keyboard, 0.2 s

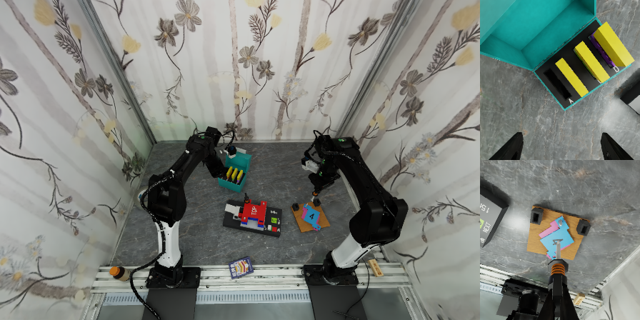R 326 703 419, 4 100 -5, 89 -1 46, 7. L -106 754 559, 17 96 22, 49 11 -87, 78. Camera 908, 0 78 63, 100 0 0

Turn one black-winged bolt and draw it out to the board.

R> d18 f7 w8 k1 e4 x7
